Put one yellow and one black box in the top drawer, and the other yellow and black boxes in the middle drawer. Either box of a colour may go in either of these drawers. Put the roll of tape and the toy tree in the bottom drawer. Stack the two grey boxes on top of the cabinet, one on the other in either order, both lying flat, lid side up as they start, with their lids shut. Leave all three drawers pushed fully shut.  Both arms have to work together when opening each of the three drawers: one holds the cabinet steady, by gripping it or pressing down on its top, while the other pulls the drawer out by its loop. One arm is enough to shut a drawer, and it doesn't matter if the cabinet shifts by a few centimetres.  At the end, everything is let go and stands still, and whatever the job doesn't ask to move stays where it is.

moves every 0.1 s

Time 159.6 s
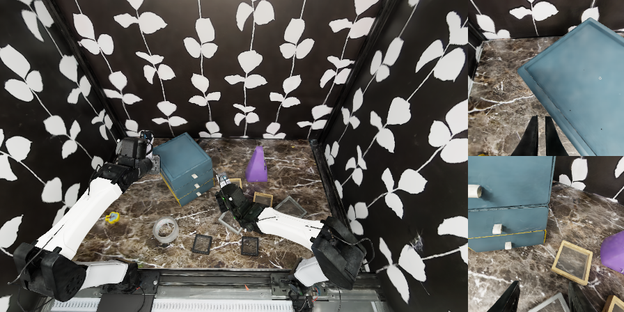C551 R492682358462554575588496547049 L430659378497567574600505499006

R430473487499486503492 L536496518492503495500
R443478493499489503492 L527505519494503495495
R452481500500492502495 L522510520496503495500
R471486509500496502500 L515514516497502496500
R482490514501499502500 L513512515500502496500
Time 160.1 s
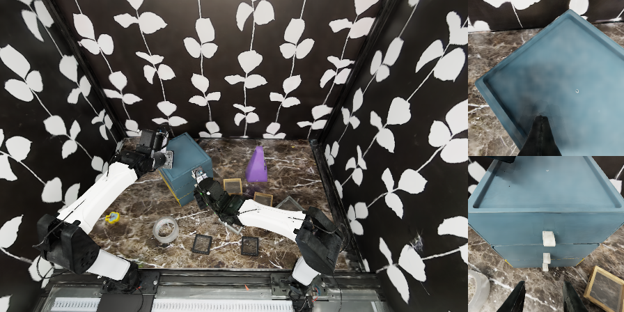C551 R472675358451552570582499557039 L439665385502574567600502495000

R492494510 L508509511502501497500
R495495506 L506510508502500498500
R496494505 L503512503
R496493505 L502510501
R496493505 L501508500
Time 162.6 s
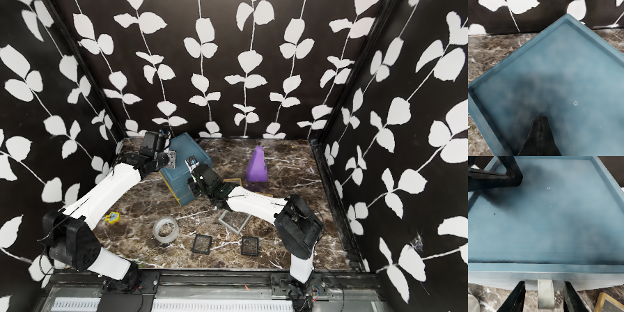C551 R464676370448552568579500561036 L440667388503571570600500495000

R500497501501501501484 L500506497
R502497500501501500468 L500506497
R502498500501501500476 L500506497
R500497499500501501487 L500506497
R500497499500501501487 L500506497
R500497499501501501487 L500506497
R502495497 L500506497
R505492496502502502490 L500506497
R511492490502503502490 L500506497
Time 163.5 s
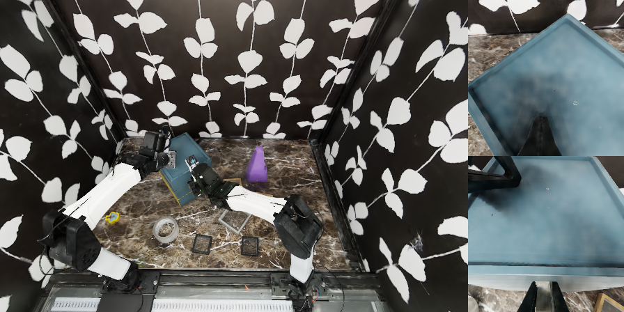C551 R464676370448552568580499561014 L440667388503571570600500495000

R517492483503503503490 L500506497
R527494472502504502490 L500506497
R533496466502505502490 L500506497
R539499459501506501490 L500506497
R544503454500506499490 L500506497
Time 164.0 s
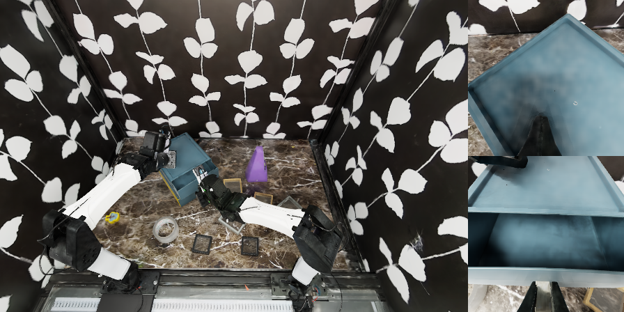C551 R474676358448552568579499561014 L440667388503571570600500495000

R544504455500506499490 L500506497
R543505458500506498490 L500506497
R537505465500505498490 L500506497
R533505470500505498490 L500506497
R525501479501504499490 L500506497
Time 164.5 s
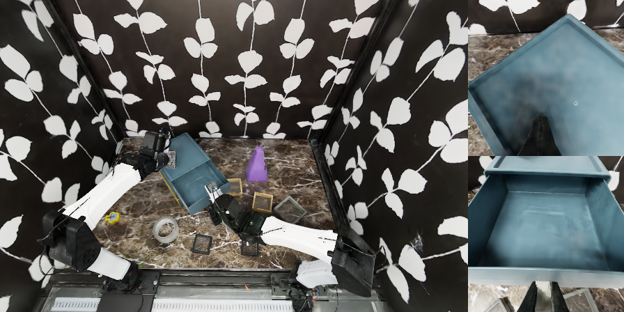C551 R485676342448552568580500561014 L440667388503571570600500495000

R518498484501503500490 L500506497
R512499493501502500531 L500506497
R508499498501502500531 L500506497
R510498496501503499524 L500506498
R513500491 L500506498
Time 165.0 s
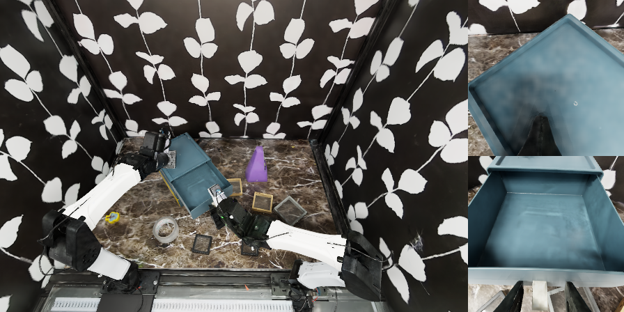C551 R488675340449552569580499560043 L440667387503571570600500495000

R514497487 L500506497
R514496484 L500506498
R512499485499500499500 L500506498
R510501488499500499500 L500506498
R508505491 L500506497
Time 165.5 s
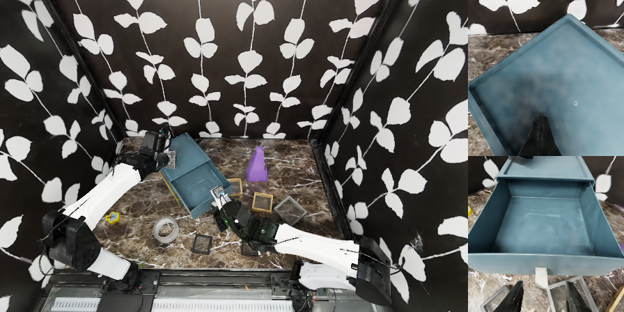C551 R490671336448550570580499560043 L440667387503571570600500495000

R507506493 L500506498
R506507495 L500506498
R505507495 L500506498
R505506496 L500506498
R505506496 L500506498
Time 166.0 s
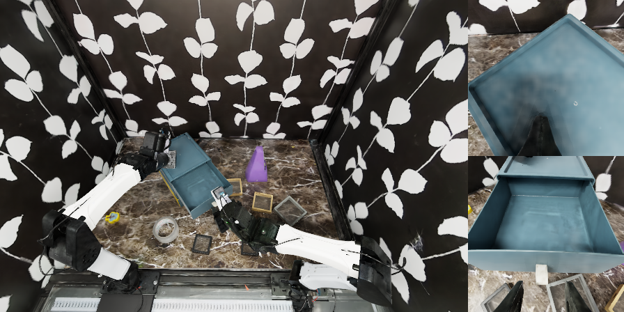C551 R491671335449550569580499560043 L440667387503571570600500495000

R505506496 L500506498
R503505497 L500506497
R501503499 L500506497
L500506498
L500506498
L500506498
R513494495498503498500 L498481498500499501500
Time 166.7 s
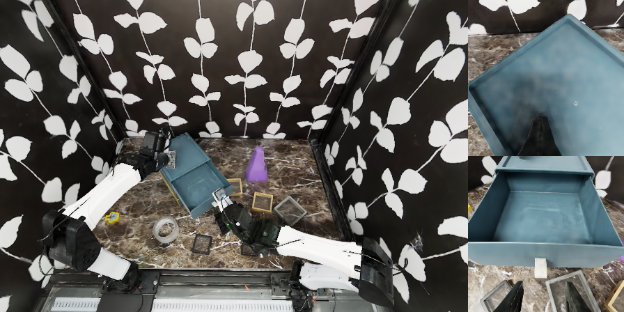C551 R492673334450551569581499559043 L440667387503572570600500495000

R527488490497506496500 L496456499502497501500
R535491494492509493500 L499442492504495500514
R536494503487511491500 L504432490511494498506
R540496517483516490500 L514440477509493498505
R547499524479520488500 L521448466506492498500
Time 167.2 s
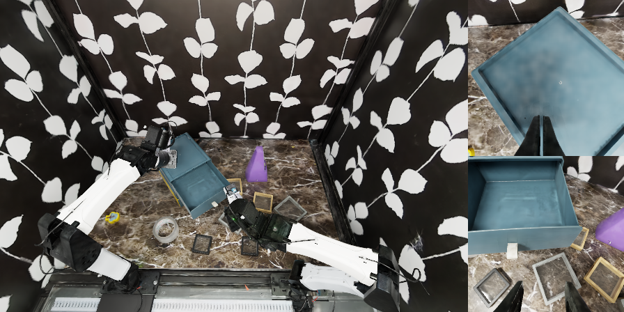C551 R505669336464562569588499547043 L445660379500578563600503496004

R551496528477522490500 L532451457503492498506
R551493528476523492500 L537455452502491497505
R552491528476523494500 L540458450501491496508
R551491526476523495500 L542465452501491495506
R550491526476523497500 L547479454499491493508
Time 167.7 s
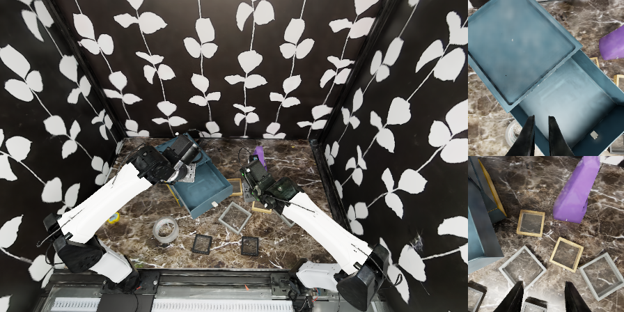C551 R525663353492580559599499513043 L466651355500583556600504494015

R549491526476523498500 L550489454499492491506
R545488529481519499500 L553505453496493491508
R541486530485516500500 L557515453494494490506
R530488524492509500500 L561523458493495487508
R520490518497504501500 L567526461493495484505
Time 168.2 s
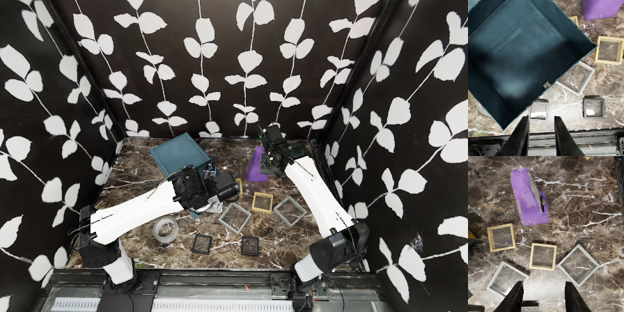C551 R543657368507588547599499486043 L487662331500590543600504492028

R510496507 L565531463493496484507
R503498503 L564537463492496485505
R500499502 L563543463491497487506
R500499502 L562544464491498487500
R500499502 L561544468491498488506
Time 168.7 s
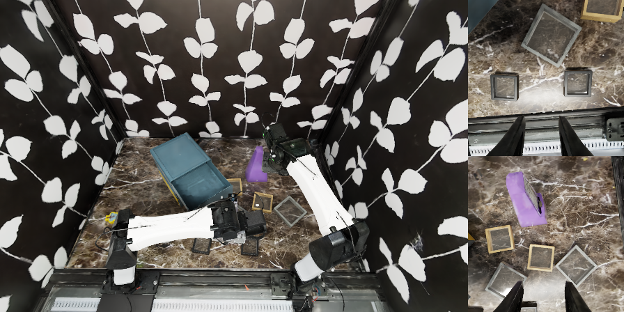C551 R544656369507588547599500486043 L505683313500596529600503492037

R501499502 L560542471491499488505
R501500502 L554536486493500489505
L549530498495502489500
L533522513497502491500
L521517524498503492500
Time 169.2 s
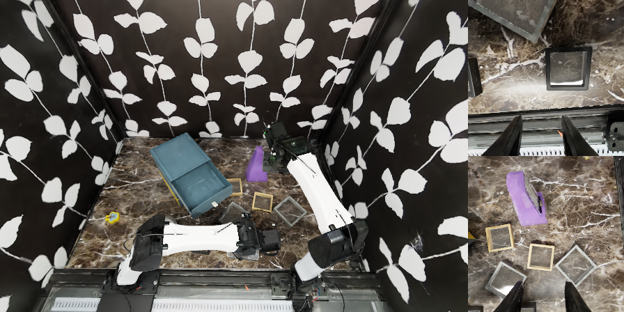C551 R544656369506589545599500488043 L514702305497598517599504490042

L508513528499501494500
L502514527499500497500
L508506518501501495500
L515499512502502493500
L518495510503502492500
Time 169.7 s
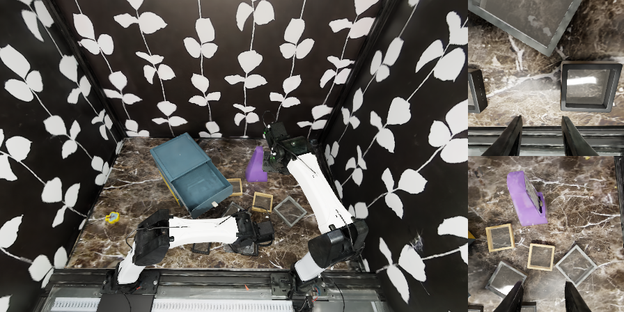C551 R544656369506589545599500488043 L510709310492599514599509491042

L519493510503501491500
L519493510503501491500
L518493510503501492500
L516492509503501493500
L512493508502500494500
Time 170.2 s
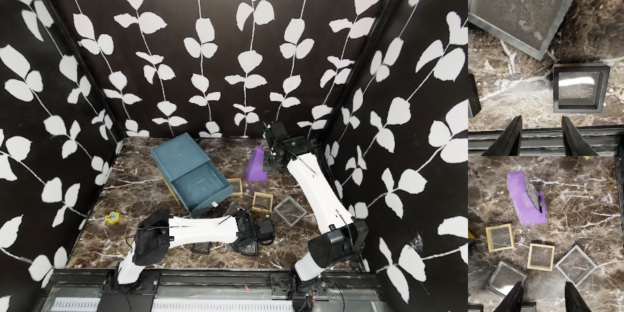C551 R544656369506589545599500488043 L512708311497599515599505490042

L510493506502500495500
L506494504502500497500
L503495502
L501496501
L500497501
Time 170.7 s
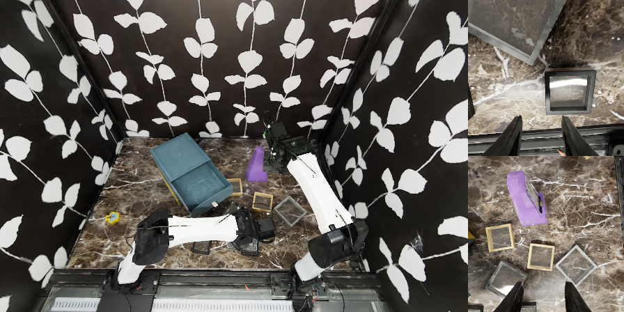C551 R544656369506589545599500488043 L515707313500599516600501490042

L499498500
L499498500
hold
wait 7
L505515502500498500500
L512531505500496499500
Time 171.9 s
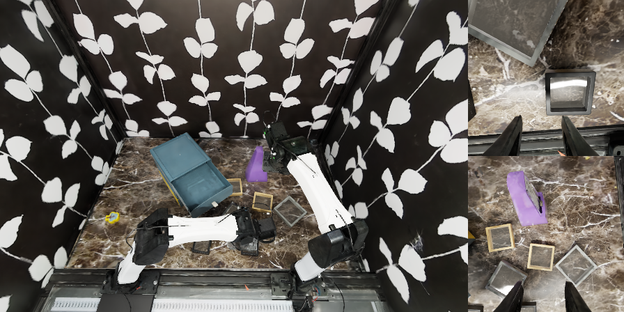C551 R544656369506589545599500488043 L515707313501599517600501490042

L512539505500497499500
L509545503
L503539501
L500532501
L501526501
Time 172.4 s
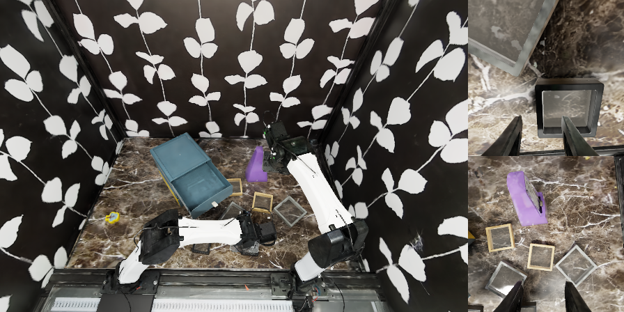C551 R544656369506589546599500488043 L517717313501599517600500491042

L500523501
L498522500
L495523499499498501500
L492526498499498501496
L492527497
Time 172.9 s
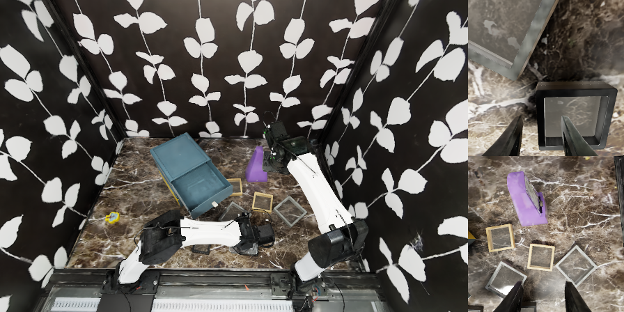C551 R544656369506589546599500488043 L516721313501599517600500491040

L493525498499499501474
L494521498499499500476
L489521497499499503485
L485521496498499505500
L484519496497499507485
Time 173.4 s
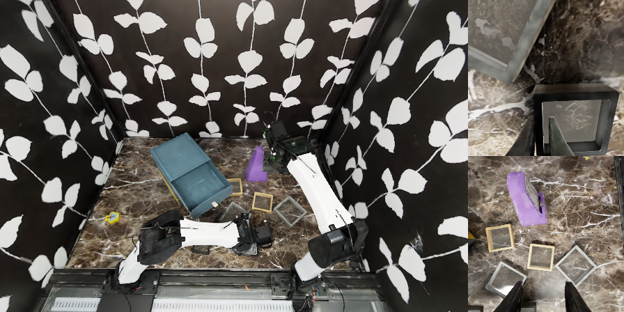C551 R544656369506589546599500488043 L517722313505598518600497491011

L484517496497499507486
L486509497497499507494
L487501497497499507494
L487490497496499507494
L491480499497499506494
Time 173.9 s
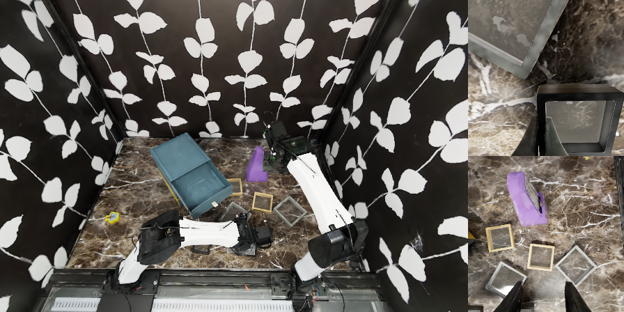C551 R544656369506589546599500488043 L514721313500599517600501491007

L502476501498499502494
L508475503499499500494
L505484502
L500494501
L495503499498499502494
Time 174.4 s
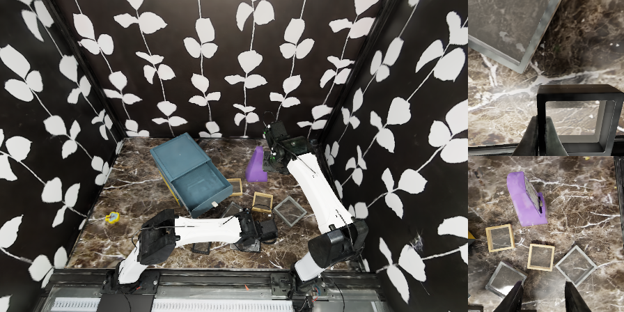C551 R544656369506589546599500488043 L517712314501598517600500491007

L496505499
L498504499
L498504499
L498504500
L499504499
L499504499
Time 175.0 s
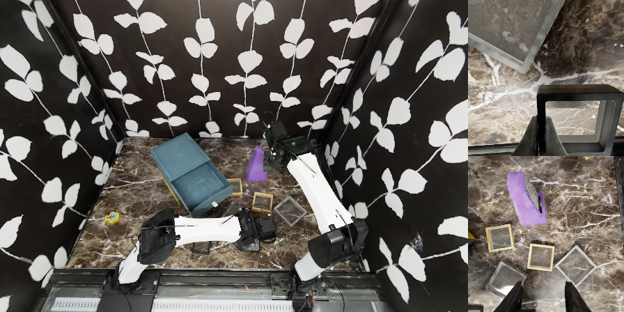C551 R544656369506589546599500488043 L516712314500599517600501492007

L499504498
L499504499
L499503499
L500503500
L500502500
L500502500
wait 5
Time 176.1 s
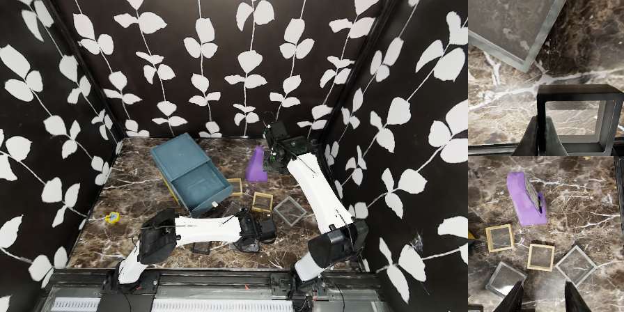C551 R544656369506589546599500488043 L516713314500599516600501492007

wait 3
L494480503501503501494
L487459507502507502494
L479442515504514502494
L475425523506521500494
R492509501502502501500 L470413528507526498494
R486518502505504503500 L466410529508530498494
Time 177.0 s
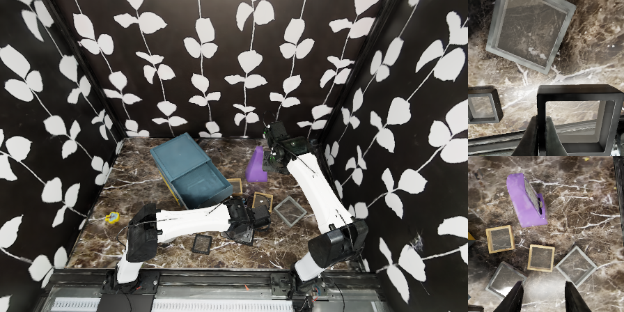C551 R544657370506589546599500486043 L509696320501598518597503476007

R478540498502505503500 L465413526507531498494
R472551493500505504500 L464418523506532498494
R469559491498505505500 L464422522506533497494
R468564490497505505500 L464424522505534496494
R469565490497504504500 L464429525506535494494
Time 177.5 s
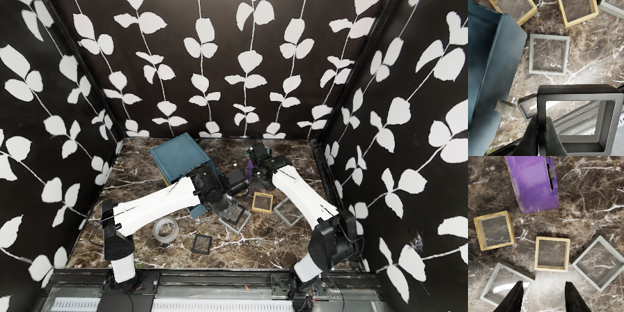C551 R535682365507592539598500483043 L497669332513597521584501446007

R469566490496503504500 L466433529507536492494
R477560490497502503500 L472449538508534491494
R485552491498502502500 L479460546510532489494
R493536492498501501500 L481486548508527491494
R498524493498500500500 L483506549506524493494
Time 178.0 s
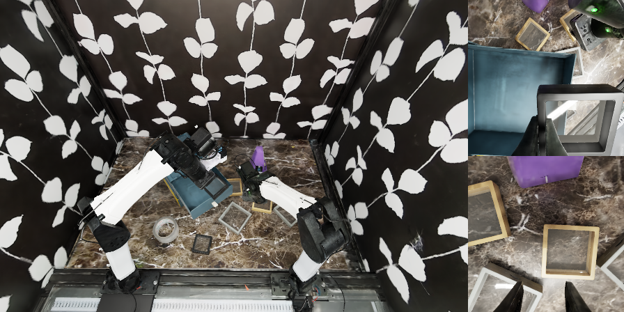C551 R529703362507594534598499481043 L482657352526594521567498426007

R498513494 L485521542503518497494
R499508494 L486530536500514500494
R499507493 L492534522498509505494
R499507492 L496535512497504508494
R500507491497499499500 L502531504497503508494
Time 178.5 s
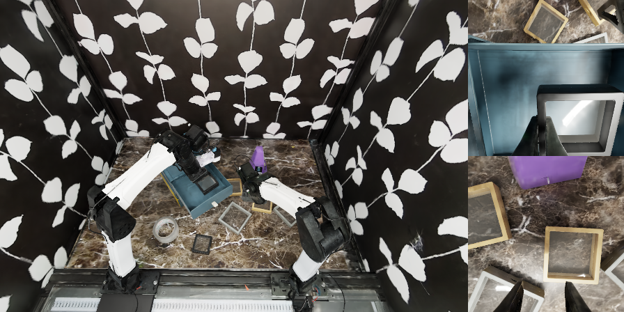C551 R529704362507594535598500480043 L474672363519597512561497421007

R500507491497499499500 L504528501498502507494
R500506492 L505520500499502505494
R499504494 L505514501500502503494
R499502496 L505506502501501501494
R500501498 L504503502501501500494
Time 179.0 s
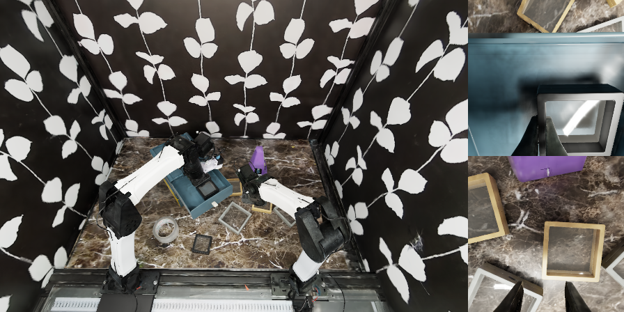C551 R529705361507594533598499481043 L474681362512599507561498420007

L505501501
L504499501
L504498501
L504498501
L504498501
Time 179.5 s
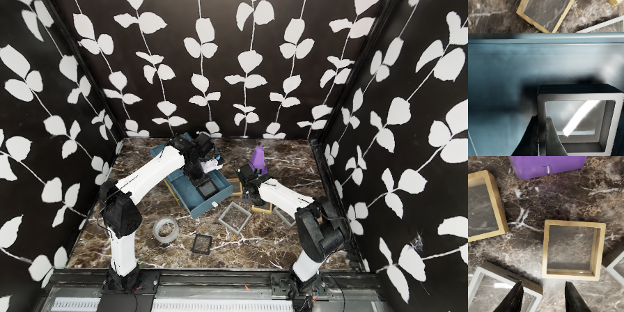C551 R529705360507594533598499481043 L474682362512599507561498420007

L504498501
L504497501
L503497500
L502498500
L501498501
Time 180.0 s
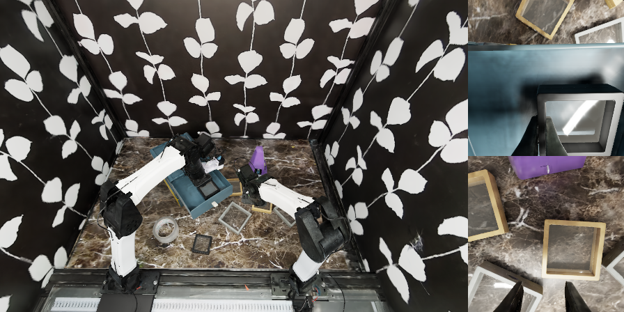C551 R529705360507594532598499481043 L476682362512599508560499420007

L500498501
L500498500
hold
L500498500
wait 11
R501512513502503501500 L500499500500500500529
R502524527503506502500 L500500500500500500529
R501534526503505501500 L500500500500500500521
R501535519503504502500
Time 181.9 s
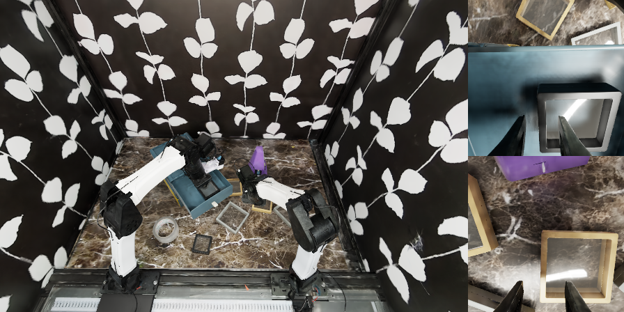C551 R530714364509595531598497478043 L476682362512599508560499420034

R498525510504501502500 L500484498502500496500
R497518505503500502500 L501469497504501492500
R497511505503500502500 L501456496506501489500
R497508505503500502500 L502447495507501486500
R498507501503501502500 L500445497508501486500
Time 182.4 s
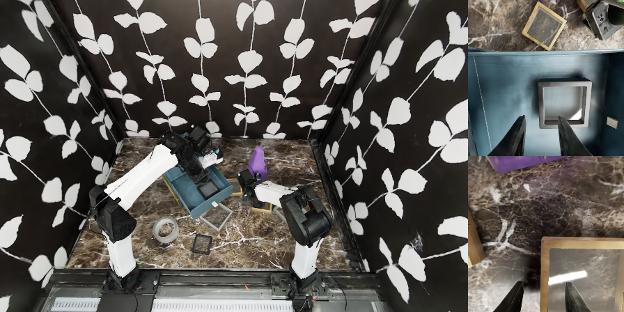C551 R530721365509594532597499478043 L477669362522596515560499420034

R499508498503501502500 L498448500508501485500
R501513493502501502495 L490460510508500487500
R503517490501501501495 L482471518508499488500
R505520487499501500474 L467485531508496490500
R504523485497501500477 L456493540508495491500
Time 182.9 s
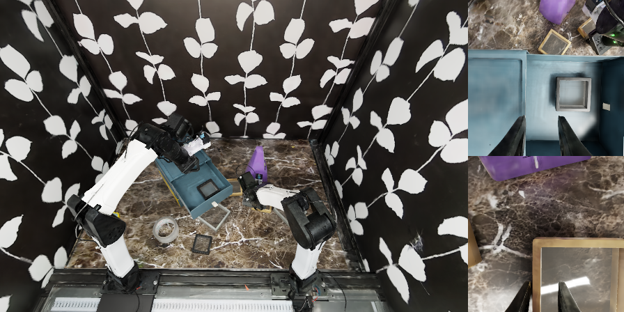C551 R531720366510592539597500477024 L468656369533590527564499424034

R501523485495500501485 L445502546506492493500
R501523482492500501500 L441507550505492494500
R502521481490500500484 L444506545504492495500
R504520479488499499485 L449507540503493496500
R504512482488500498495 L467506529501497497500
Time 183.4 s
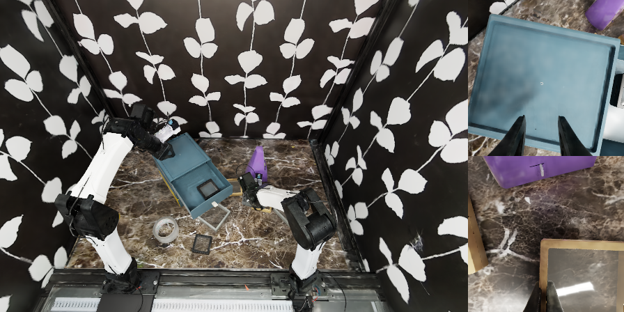C551 R530720367508591541597502477007 L442657385531588537577500437034

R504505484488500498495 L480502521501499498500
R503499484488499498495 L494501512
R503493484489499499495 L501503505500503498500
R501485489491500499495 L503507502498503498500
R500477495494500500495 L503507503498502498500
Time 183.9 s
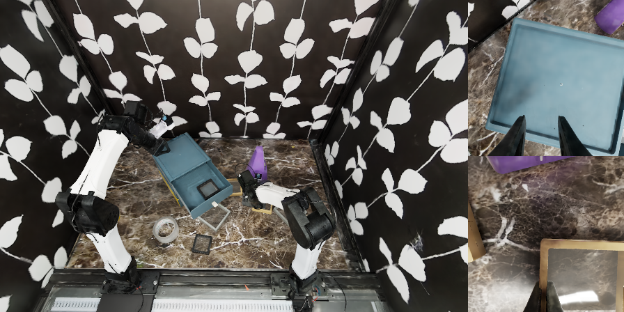C551 R531719364510594532597498478007 L438656388531587540578501438034

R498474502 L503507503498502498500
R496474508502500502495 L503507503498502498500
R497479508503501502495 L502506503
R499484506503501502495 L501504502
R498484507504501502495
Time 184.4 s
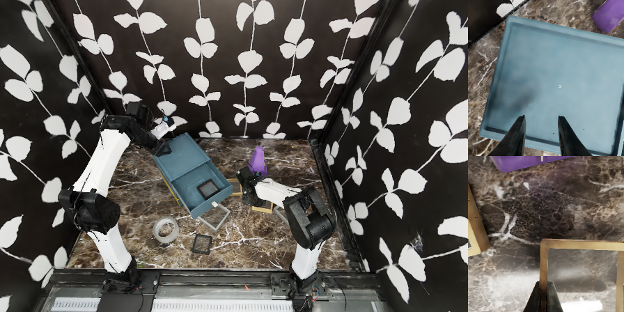C551 R530716363510595529597496478007 L439658389532587537577498436034

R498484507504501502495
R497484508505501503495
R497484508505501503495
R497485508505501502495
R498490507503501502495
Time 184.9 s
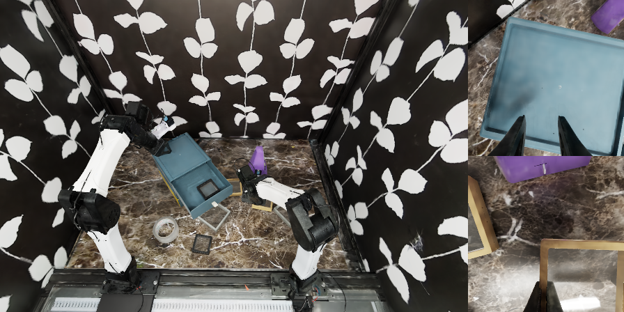C551 R529713365508594532597499478007 L439657389533587537577498436034

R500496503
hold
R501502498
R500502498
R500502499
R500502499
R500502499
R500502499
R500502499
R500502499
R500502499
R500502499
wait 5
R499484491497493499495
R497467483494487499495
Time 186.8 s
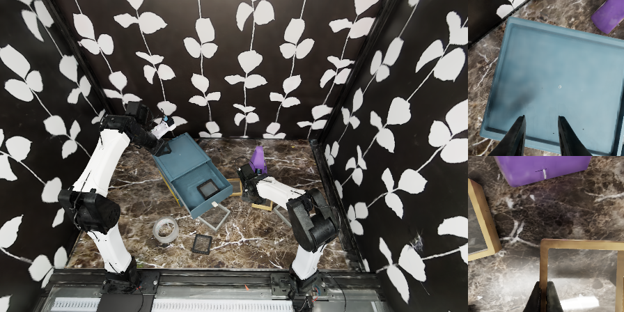C551 R530711364508595530598498479007 L439657389533587537577498436034

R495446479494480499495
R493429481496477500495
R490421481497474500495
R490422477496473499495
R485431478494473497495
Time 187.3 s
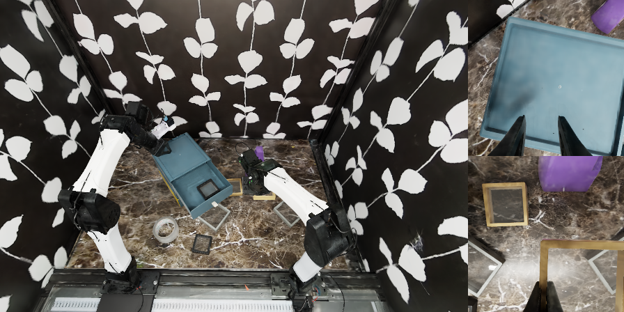C551 R526684360499595530600500504007 L439657389533587537577498436034

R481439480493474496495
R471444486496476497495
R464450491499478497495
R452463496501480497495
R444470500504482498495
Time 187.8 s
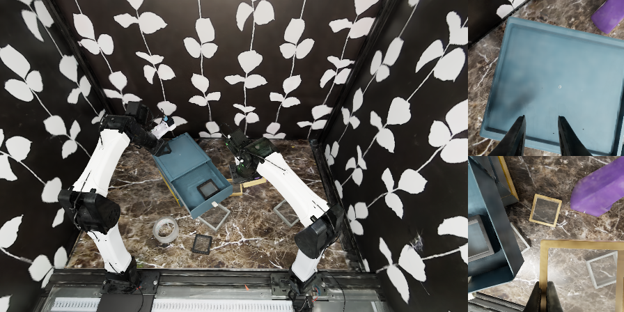C551 R510660359489594532595500531007 L439657389533587537577498436034

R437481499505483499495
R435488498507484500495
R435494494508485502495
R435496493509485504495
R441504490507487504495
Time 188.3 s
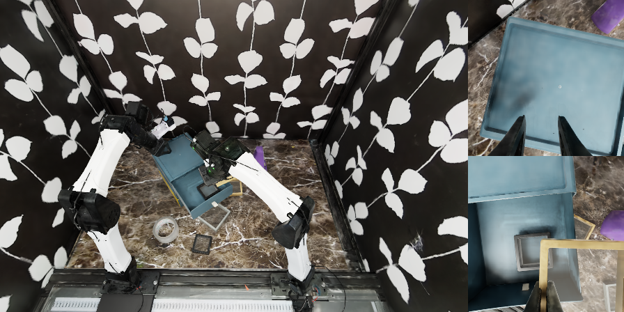C551 R484657356479591535586500550007 L439657389533587537577498436034

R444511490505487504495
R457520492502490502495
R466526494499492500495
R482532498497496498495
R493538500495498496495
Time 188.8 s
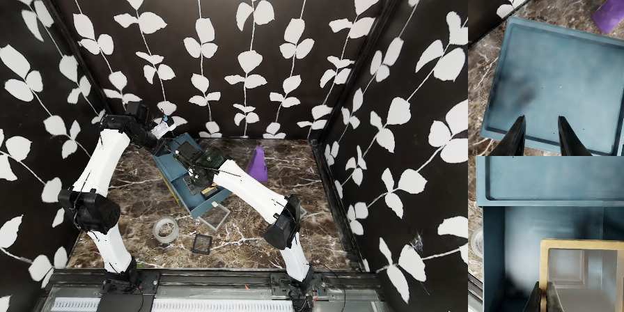C551 R473665352477592532581500558007 L439657389533587537577498436034

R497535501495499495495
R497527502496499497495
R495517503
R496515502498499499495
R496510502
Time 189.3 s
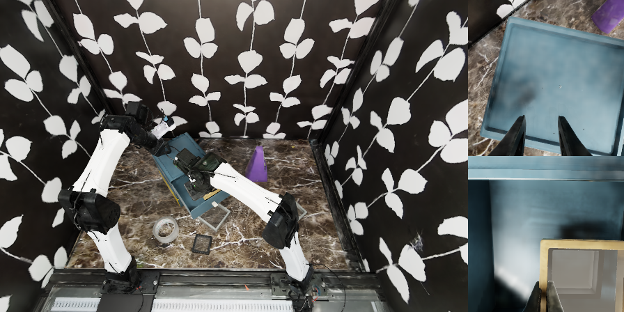C551 R473673351481594527581499559007 L439657389533587537577498436034

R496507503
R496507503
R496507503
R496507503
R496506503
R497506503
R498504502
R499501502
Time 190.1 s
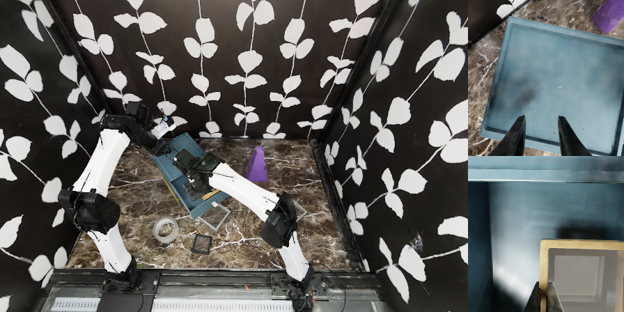C551 R472674351481595526581500559007 L439657389533587537577498436034

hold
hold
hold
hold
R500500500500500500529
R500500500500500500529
